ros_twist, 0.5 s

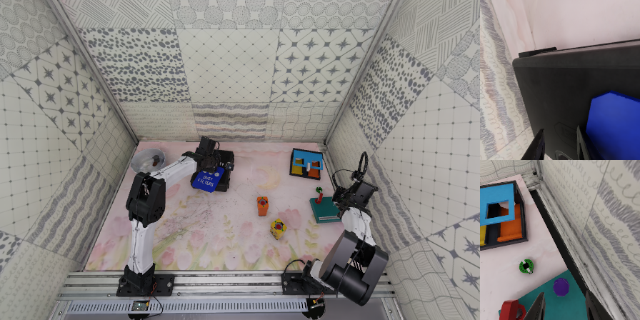R 316 -499 125, 68 -33 -66, -44 -90 -1, 41. L 521 73 89, 59 -21 -78, -73 25 -63, 33. Camera -106 -40 878, 63 -1 -78, -1 -100 1

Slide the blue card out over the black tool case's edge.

right_twist: {linear: {x: 0.022, y: -0.013, z: 0.017}, angular: {x: 0.27, y: 0.57, z: 0.00}}
right_gripper: {position: 0.042}
left_twist: {linear: {x: -0.032, y: 0.014, z: 0.024}, angular: {x: 0.04, y: 0.07, z: -0.02}}
left_gripper: {position: 0.034}
